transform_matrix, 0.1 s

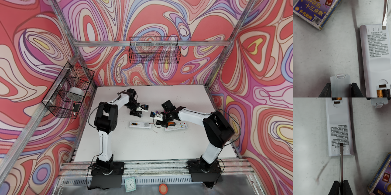R 285 -27 64, 9 55 -83, 98 -17 -1, 4. L 368 105 57, -9 -46 -88, -98 18 0, 25. Camera -141 57 891, 64 -1 -77, -2 -100 -1
right matrix: 0.147 0.985 0.092 0.285 0.818 -0.174 0.549 -0.027 0.557 -0.005 -0.831 0.064; gripper: 0.004
left matrix: -0.158 -0.984 -0.087 0.368 -0.868 0.180 -0.463 0.105 0.471 0.002 -0.882 0.057; gripper: 0.025

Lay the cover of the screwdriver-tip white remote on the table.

right matrix: 0.146 0.985 0.093 0.285 0.818 -0.173 0.549 -0.027 0.557 -0.004 -0.831 0.064; gripper: 0.000
left matrix: -0.157 -0.984 -0.089 0.374 -0.892 0.179 -0.415 0.109 0.424 0.014 -0.906 0.035; gripper: 0.023
